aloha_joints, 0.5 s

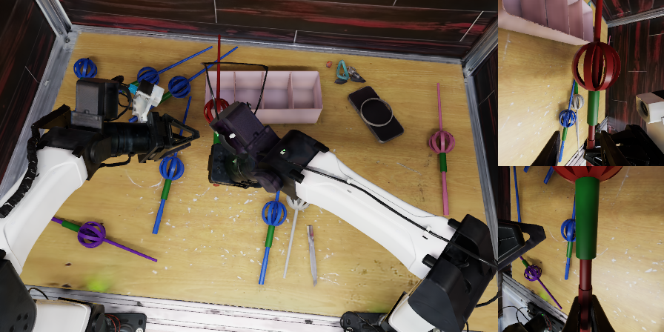R joints 48 102 89 -43 -6 52, 285 55 177, 27 49 -83, 5 -87 -49, 11. L joints -10 88 63 -26 50 -36, 345 113 193, 27 -83 -49, -4 -52 85, 39. Camera 1 6 846, 40 -2 -92, 0 -100 2
[-0.173, 1.530, 1.102, -0.448, 0.866, -0.624, 0.42, 0.845, 1.779, 1.548, -0.756, -0.113, 0.912, 0.12]

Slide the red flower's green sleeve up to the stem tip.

[-0.182, 1.523, 1.120, -0.442, 0.881, -0.640, 0.43, 0.843, 1.792, 1.556, -0.763, -0.112, 0.911, 0.09]
